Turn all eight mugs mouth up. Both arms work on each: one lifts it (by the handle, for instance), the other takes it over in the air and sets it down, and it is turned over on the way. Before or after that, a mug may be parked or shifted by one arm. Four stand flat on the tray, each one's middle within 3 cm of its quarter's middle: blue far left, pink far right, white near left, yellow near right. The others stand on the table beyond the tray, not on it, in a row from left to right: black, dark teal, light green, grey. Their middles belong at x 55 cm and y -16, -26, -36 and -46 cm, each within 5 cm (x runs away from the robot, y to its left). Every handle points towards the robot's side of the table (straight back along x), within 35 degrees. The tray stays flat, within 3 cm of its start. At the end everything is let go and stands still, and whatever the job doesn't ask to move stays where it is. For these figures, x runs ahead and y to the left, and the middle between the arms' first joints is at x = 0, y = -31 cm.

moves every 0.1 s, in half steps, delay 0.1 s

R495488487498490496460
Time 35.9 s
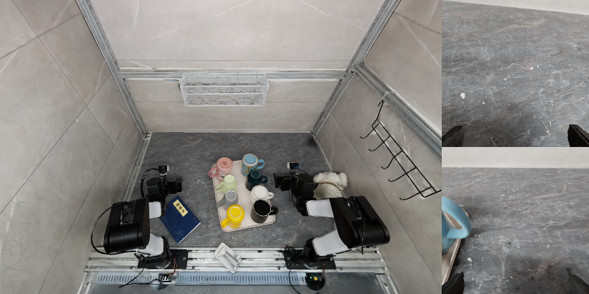C550 R586705376485542589599506514093 L440709373512548587599488493094

R493476474497478495460
R487460459495464491467
R480456445494452489488
R471466436489444488494
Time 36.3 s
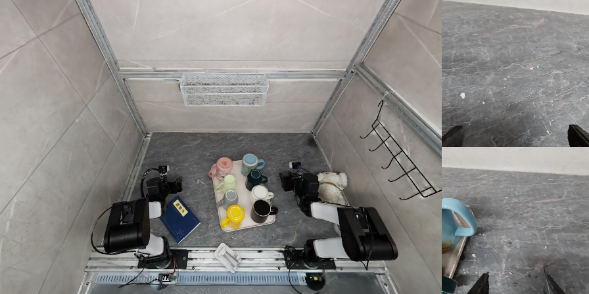C550 R587698372478542588597502523043 L440709373512548587599488493094

R465470435484440488500
R460472433482440487500
R460474429482438487500
R460480424483438489500
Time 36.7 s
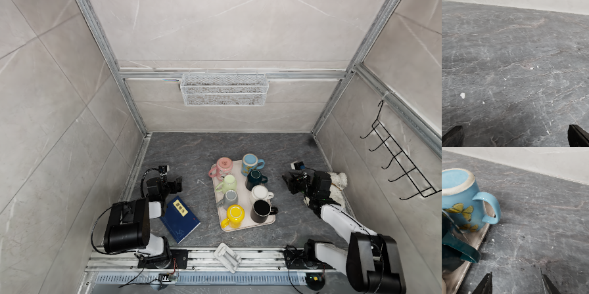C550 R585691365461547579589496546043 L440709373512548587599488493094

R462484420483438489500
R461486419484438491500
R462482416485438492500
R464482415485438492500
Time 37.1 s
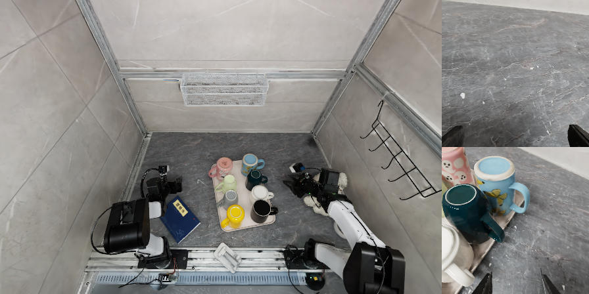C550 R582687356446555564573493567043 L440709373512548587599488493094

R463484413486436494500
R462492411484436495500
R462494407484436495500
R464492406484438495500
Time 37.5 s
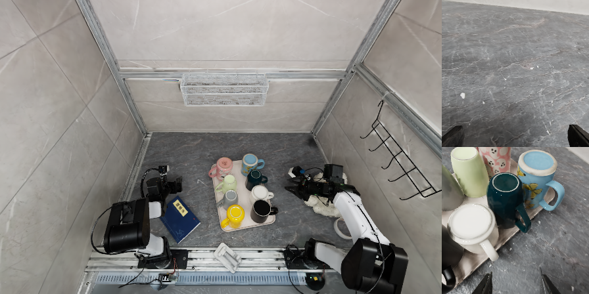C550 R579686347436563544551493586043 L440709373512548587599488493094

R466490407485438497500
R472490426489454501500
R474490430488458502500
R476490434488462502500
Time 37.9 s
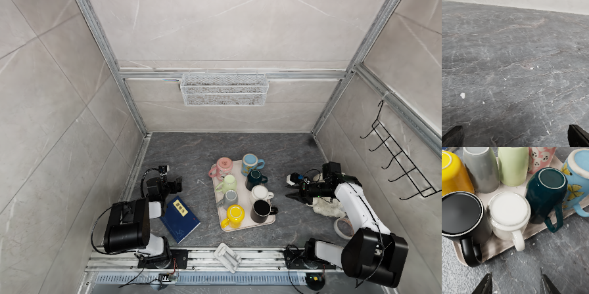C550 R577686339431568525529494595043 L440709373512548587599488493094

R479488439488464499500
R483492450489474501500
R484494452488476499500
R486494457487478500500
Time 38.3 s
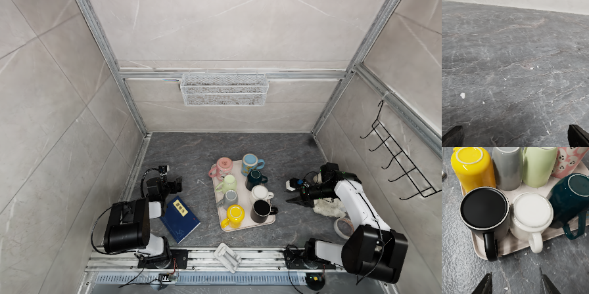C550 R575685334429569515516494599043 L440709373512548587599488493094

R487492459487478500500
R487492459487480500500
R486492457487480500500
R486492457487480500500
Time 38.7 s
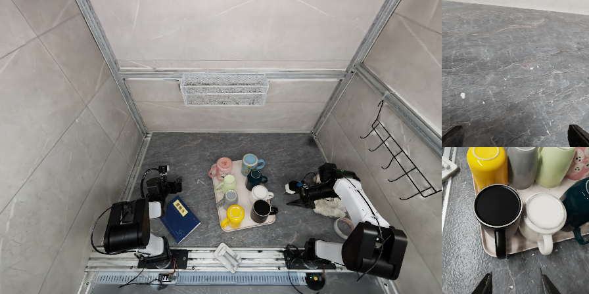C550 R574685331430571508506495600043 L440709373512548587599488493094

R489492463487484500500
R491490471488490502500
R491490475488494502500
R492490477488496504500
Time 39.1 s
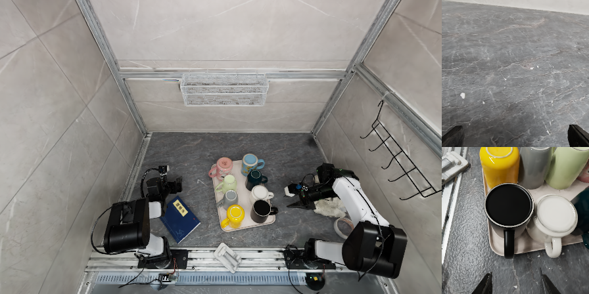C550 R574686329431572504501496600043 L440709373512548587599488493094

R492490477488496504500
R493490479488498504500
R492490481488498504500
R494492485490498503500
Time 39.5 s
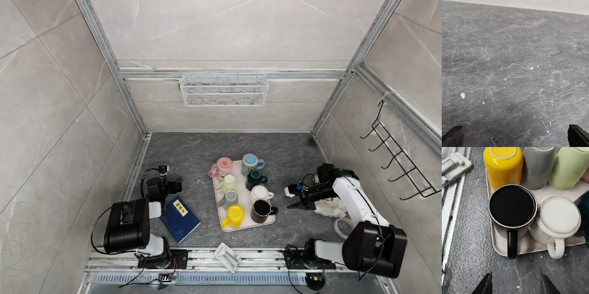C550 R574685327430572502500498600043 L440709373512548587599488493094

R494496489493500504500
R497498495
hold
hold
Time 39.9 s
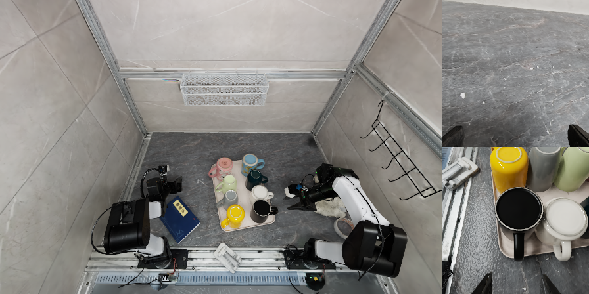C550 R573684326430571499499501600043 L440709373512548587599488493094

hold
hold
R488528502
R479556502
R478560505
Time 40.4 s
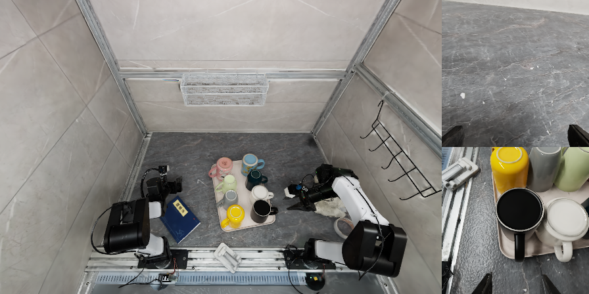C550 R572687325429571497498503600043 L440709373512548587599488493094

R480560513
R483552523509504500500
R483554518507502501500
R485548519505504502500
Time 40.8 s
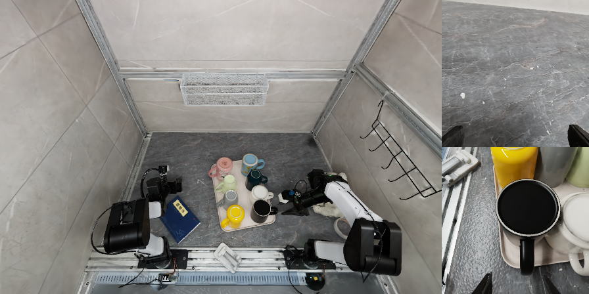C550 R569696324429571496497504600043 L440709373512548587599488493094

R490532519505504502500
R489526517505504502500
R488522516505502502500
R485522510
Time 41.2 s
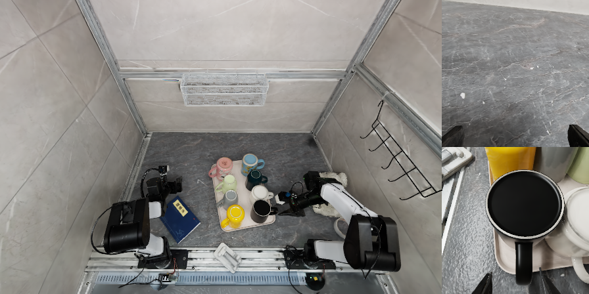C550 R567700325429571497498502600043 L440709373512548587599488493094

R487522509
R487520509
R489520508
R489520508
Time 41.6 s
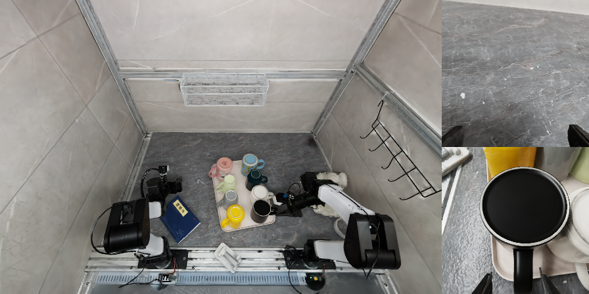C550 R565703326429571496497502600043 L440709373512548587599488493094

R491516509
R493510508
R497506506
R496506505
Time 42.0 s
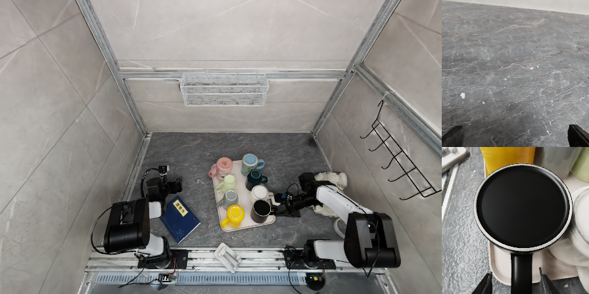C550 R565704326429571497498502600043 L440709373512548587599488493094

R497506504
R497504504
R497504504
hold
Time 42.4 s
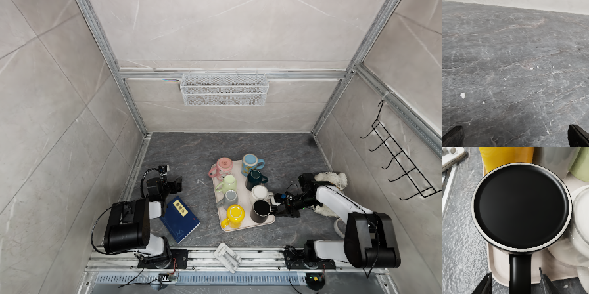C550 R565705326429571498499502600043 L440709373512548587599488493094

hold
hold
hold
hold
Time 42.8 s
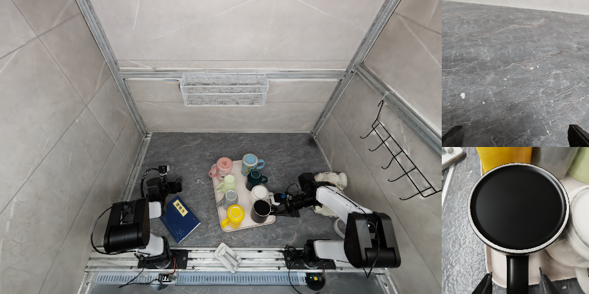C550 R564705327429570499499501600043 L440709373512548587599488493094

hold
R501500497500500500460
R501500497500500500460
R500500500500500500479
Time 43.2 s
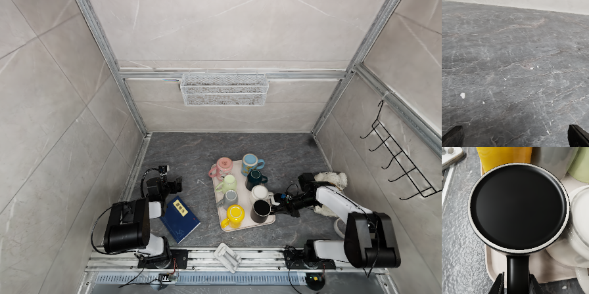C550 R564705327429570499499501600016 L440709373512548587599488493094

R500498500500500500486
R500498500500500500485
R500498500500500500485
R502486490500502500490 L500500500500500500460
R502474483499504498490 L500500500500500500460
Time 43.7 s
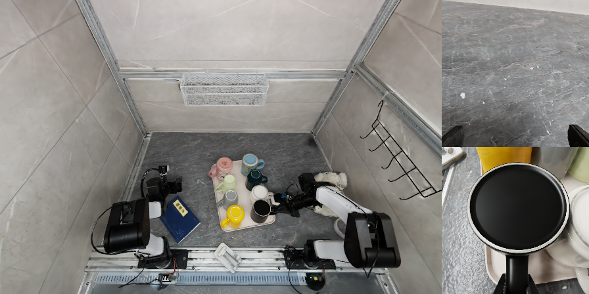C550 R564705327429570499499501600016 L440709373512548587599488493075

R504450469498510496490 L500500500500500500460
R503428458494514497490 L500500500500500500480
R501414452490522498490 L500500500500500500489
R501408450487528500490
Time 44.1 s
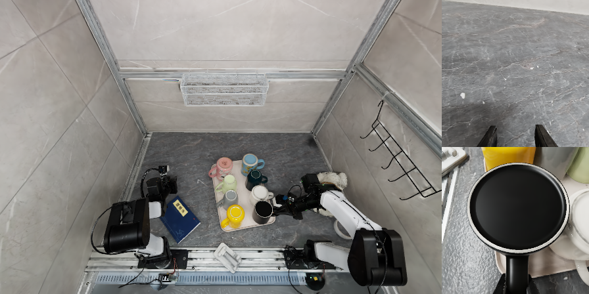C550 R565698321432573503505501600016 L440709373512548587599488493035

R500408457488530499490
R496406463488538502490
R493404470487546505490
R487416489486554512490 L524490485500502496500
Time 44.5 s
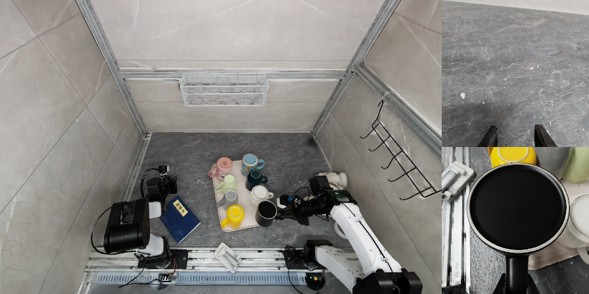C550 R566686315434574510521505598016 L440709373512548587599488493035

R482428509488556516490 L550480471500502491500
R485450519491544514490 L546482471500502491500
R485452535497540515490 L547478466499502485500
R484448547505540518490 L546484459495500478500
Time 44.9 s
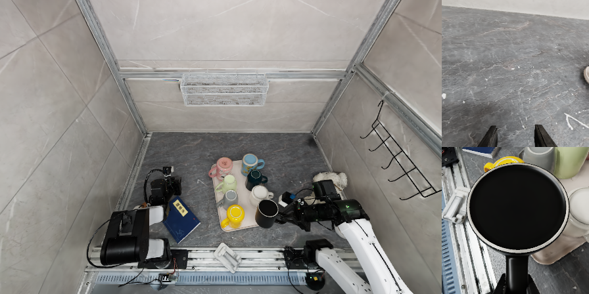C550 R564681312435574516541517590016 L448705370517545588598485488035

R481442549512538518490 L553484454493502474500
R476436553515538524490 L559478448492504468500
R474434557515540528490 L555478446490504464500
R476438558516536526490 L546486451489504467500
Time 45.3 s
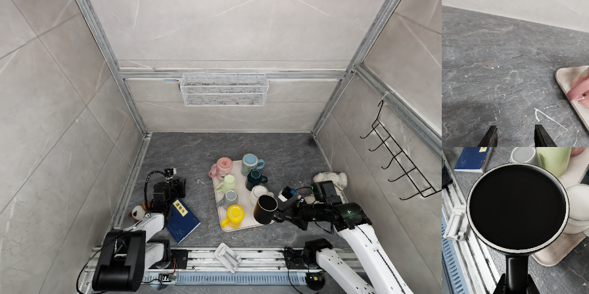C550 R561678314433571524554523581016 L457699363526541587595472485035

R476442561513536529490 L547488448488504465500
R473438564515538533490 L552488445487508462500
R474438561519534531490 L550490449487508466500
R471428565519532535490 L552482449487508464500
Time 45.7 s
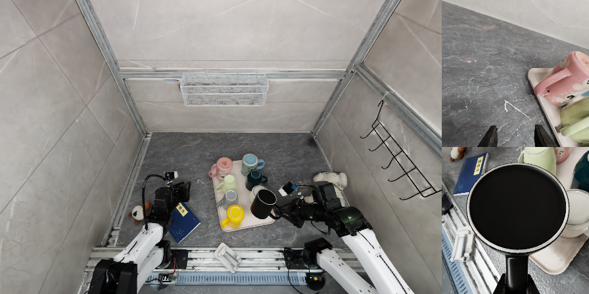C550 R558677316432567530564534569016 L465693355536536586588457481035

R468422571522534541490 L557482449486510460500
R469422569524530537490 L546486455486508465500
R463418572524530541490 L546480459487508462500
R460408578524532549490 L549474460486508457500
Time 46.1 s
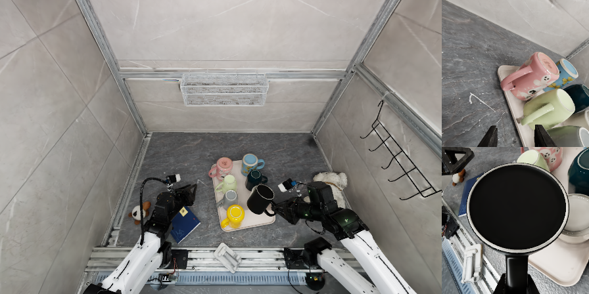C550 R555676320429561535568545558016 L473687349547529583578441477035

R466410572527528542490 L540482469488506465500
R462404577525528548490 L537476476489506463500
R455398581526528554490 L539466479489506458500
R446396590523528560490 L544452485493508452500
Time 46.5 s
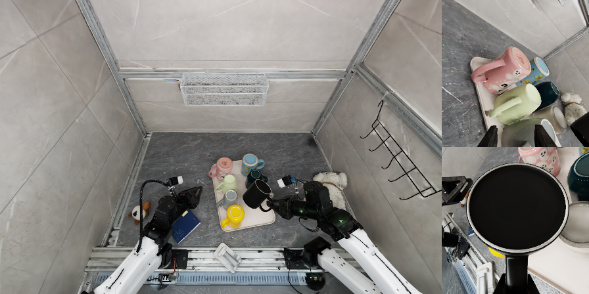C550 R550675325426553541567558546016 L481683344557524578564427476035

R441390593523528565490 L549434490498510445500
R456384580529524555490 L530446500501504459500
R455374581534522559490 L528442506500506457500
R469374566538518550490 L517454507504504469500
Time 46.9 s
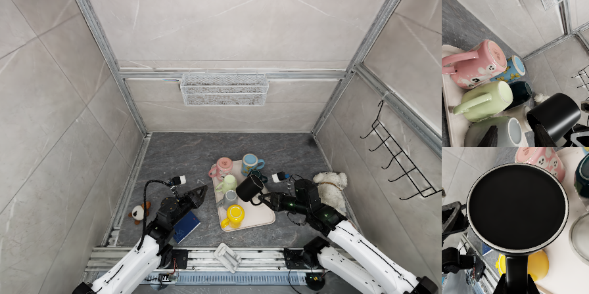C550 R544677332423546544561573532016 L487677343564514575546415476034

R459374572536518555490 L526442507504506461500
R452376575532516560490 L533428512505512454500
R442374583529516566490 L536414517505514445500
R460372569533516557490 L525424514507512458500
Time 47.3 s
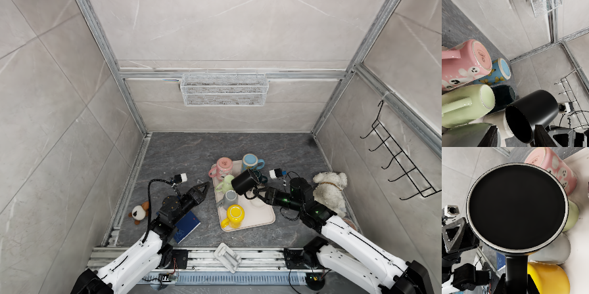C550 R537678339419537546551583523016 L491674345568506573531407479034

R478362552541514548490 L516426505513508468500
R490356537548512540490 L508426498517506477500
R478362548542510545490 L514418509515508469500
R467372556534510552490 L519416519512510462500
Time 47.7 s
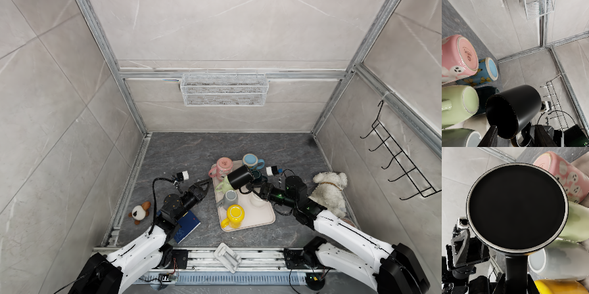C550 R534675343418529548543588520016 L493670346569498572520404478034

R467380556532510551490 L522418520512510462500
R471376543533510550490 L520420516512510467500
R478362532540510549490 L514414509515508469500
R482360526541510548490 L514414509516508471500
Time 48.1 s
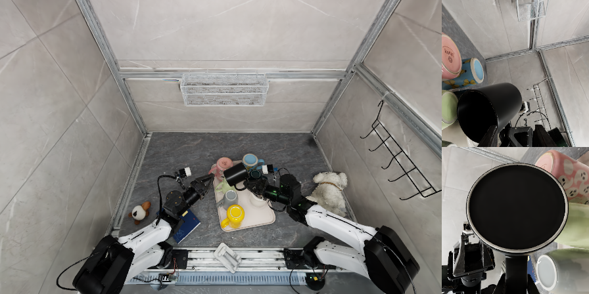C550 R529676347416524548534593513016 L496665350571489570506402479034

R488370524541510544490 L513428507513508477500
R492380523539510540490 L512444505510506481500
R494384523538510537490 L511448503509506484500
R495384521538510537490 L511452503508506485500
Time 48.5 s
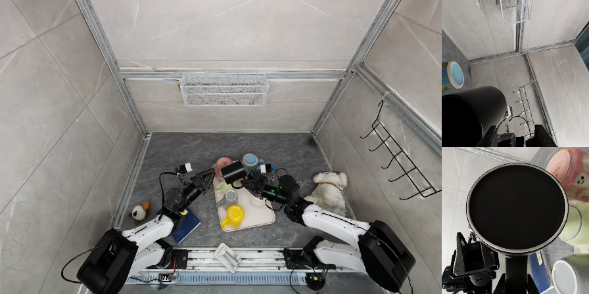C550 R526674347414518548526596511016 L497659352570482569497403477034

R495382521538510537490 L509452504508506485500
R497382520538510537490 L509454504509506486500
R499384519538510534490 L508462502508504489500
R503386519541510530490 L506468499507504492500
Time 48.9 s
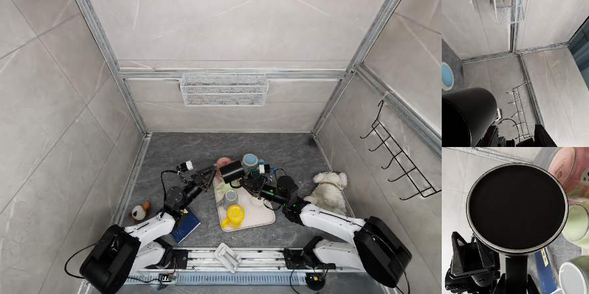C550 R525674347413515548522597510016 L498656353570479568493403477034

R505386518540512529490 L505470497508504494500
R505388518541512526490 L505472497507502496500
R505390518541510526490 L505474497507502496500
R504392516539508527490 L504474498507502496500
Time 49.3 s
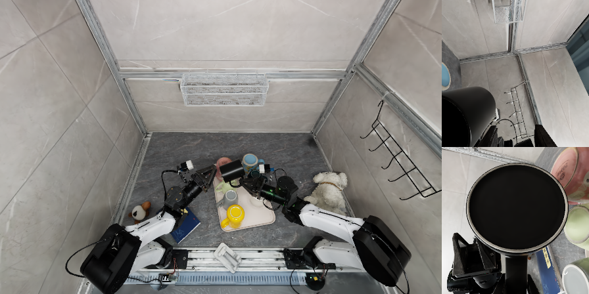C550 R525673348414513550521597511016 L499655353570478567491403477034

R504396512538506525490 L502478499505502497500
R503406510534504521490 L502486499
R503418505530502518490 L501492497
R502430504525502516490 L499496498
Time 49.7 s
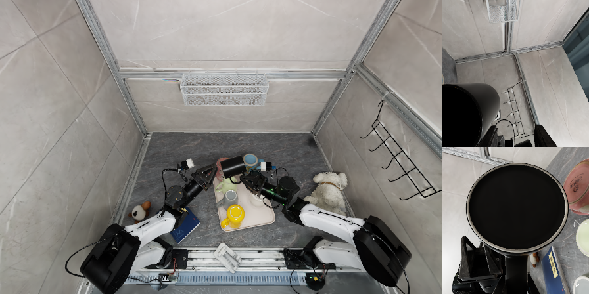C550 R525666349415505553516597518016 L499653353570476567490404475034

R500448500520500512490
R500466500514500509490
R500482500507500505490
R500492500
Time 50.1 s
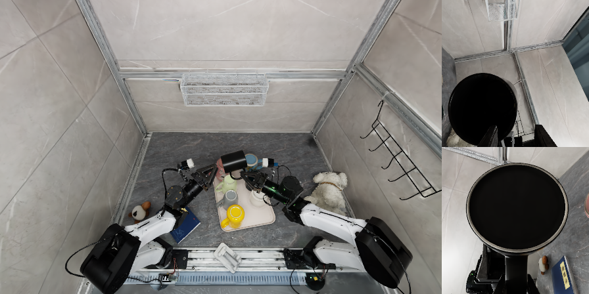C550 R525660350415495553511596526016 L499653353571475566490404475034

hold
R500504500
R500506500
R500506500
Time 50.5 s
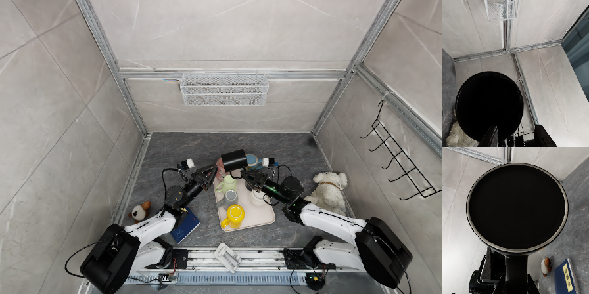C550 R525659350415494553511596527016 L499653353571475566490404475034

R497506499
R497506499
R500506500
R501506502
R500506500
R499506498
R499506498 L514492513502500499500
R500506500 L525486525504500500500
R500506500 L529482534
R500506500 L529490532
R500506500 L523496526
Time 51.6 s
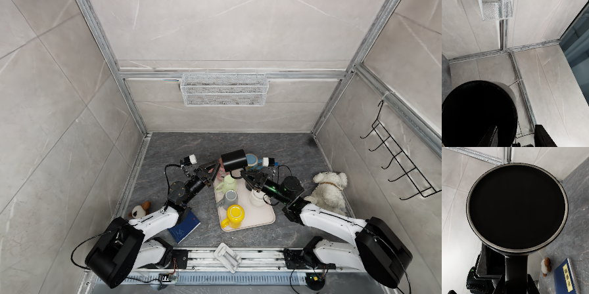C550 R525659350415494553511596527016 L503649357572473564488405473034

R500506500 L519502524
R500506500 L516506521
R500506500 L513508520
R500506500 L513508520
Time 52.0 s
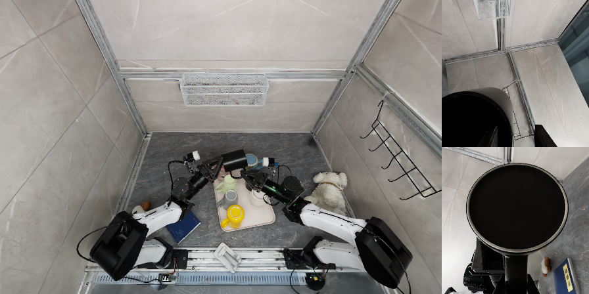C550 R525659350415494553510596527016 L505647359572472564488405472034

R499506498 L516510521
R498506501 L515512519
R500506500 L510514515497496504495
R500504500 L507516512498496505495
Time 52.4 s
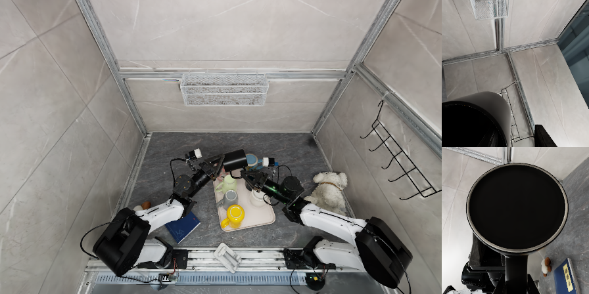C550 R525659350415494553510596527016 L507646361572471564487405471032

R500506500 L503518510498496505500
R500504500 L503516510
L503516510
L503516510
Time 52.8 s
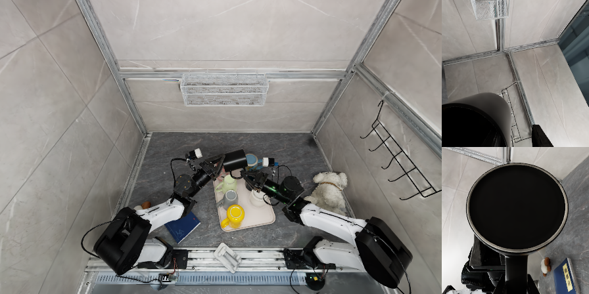C550 R525659350415495553511596527016 L507647361572472564488405471030

L504512507497498504470
L502506504498498501470
L500500500500500500489
R500504500 L500498500504498503493
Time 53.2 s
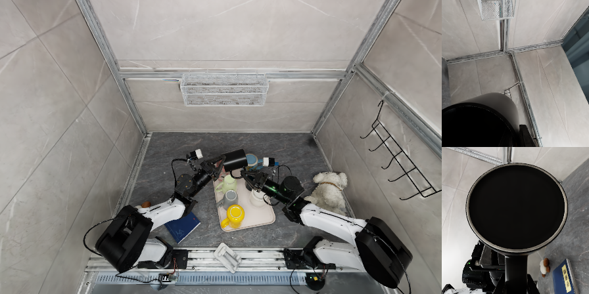C550 R525659350415494553511595528016 L508648362571474565488404475008

R500504500 L500498500505498504493
R500504500 L500498500505498504493
R500504500 L498498501505498504493
R500504500 L500500500505498504493
R500504500
R500504500
hold
R500504500
hold
R500504500
hold
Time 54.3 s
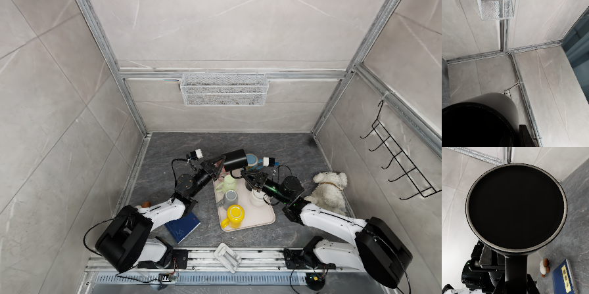C550 R526659350415494553511595528016 L508648362571474565488404474008

hold
R500502500496500500527
R499502498496500500527
R499498498502500499522
